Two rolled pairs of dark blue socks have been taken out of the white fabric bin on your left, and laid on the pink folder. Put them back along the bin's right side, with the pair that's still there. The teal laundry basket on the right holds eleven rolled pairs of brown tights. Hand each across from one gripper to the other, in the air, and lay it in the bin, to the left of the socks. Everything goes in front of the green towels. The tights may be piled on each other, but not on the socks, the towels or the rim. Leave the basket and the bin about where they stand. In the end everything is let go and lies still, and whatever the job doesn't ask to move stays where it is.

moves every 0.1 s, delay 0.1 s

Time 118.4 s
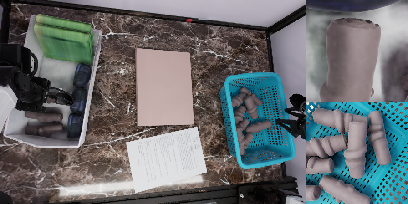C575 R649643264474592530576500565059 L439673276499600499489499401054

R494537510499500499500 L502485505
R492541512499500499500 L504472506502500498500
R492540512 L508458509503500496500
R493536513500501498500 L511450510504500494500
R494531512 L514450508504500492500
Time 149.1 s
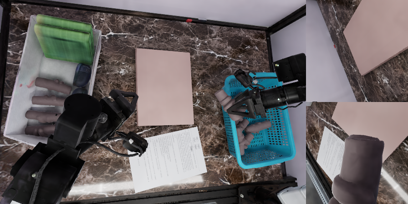C575 R586633267432571479557568546040 L509623267564560548460579453080

R446473493488502521490 L532485496513506490500
R446473494488502520490 L532484496512506490500
R444472493488502520490 L533483496513506489500
R444471493488502520490 L533483496513505489500
R445472493488502520490 L533486496512505490500
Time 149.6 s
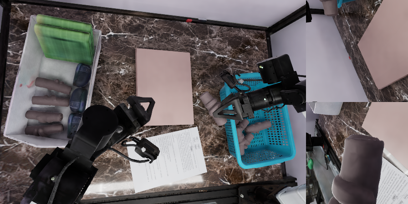C575 R570628264422557473548581533040 L520620265572550548462586466080

R456476494490501517490 L527487498510503491500
R462479493491500515490 L523489500508502492500
R468480494492499513490 L520494501507501493500
R470481493493499512490 L520498501505501494500
R473482492494498511490 L519500501504500495500
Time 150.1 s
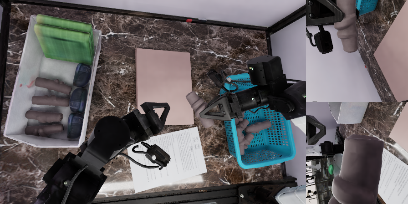C575 R557623262416546472540589523040 L527615262578541547466591477080

R476485492495497510490 L516502502503499496500
R480485493496497509490 L513502503503498496500
R482486493497497509490 L512501503503498496500
R483487493497497508490 L511502504503498496500
R483488492498496508490 L512503503502498496500
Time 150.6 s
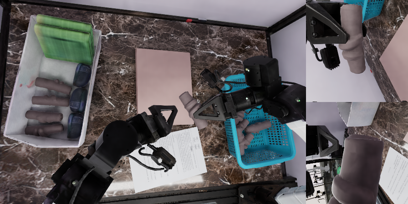C575 R552621261414541471537591518040 L531614262580538546467592481080

R484487492498496508490 L512503503502498497500
R486489492498496508490 L510504503502498497500
R489490493499496507490 L508504504502498497500
R492492493499496507490 L506503505502498497500
R493492493500496506490 L505503505501497497500
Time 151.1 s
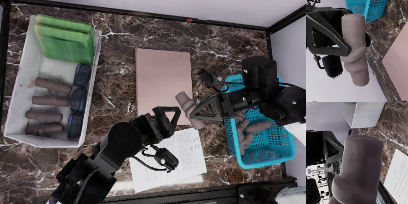C575 R549620261413539471536592516040 L533614261581537546468593482080

R493492493500495506490 L505504504501497497500
R494491493500495506490 L505504504501497497500
R494491494500496506490 L504504504501498498500
R496493496501497505490 L503501503
R497496499501498503490 L502496503
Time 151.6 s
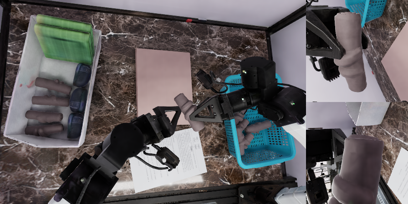C575 R548618259412535468531594517040 L534617262580537547468593481080

L501495501
L500497500
hold
R501502501
R501502500
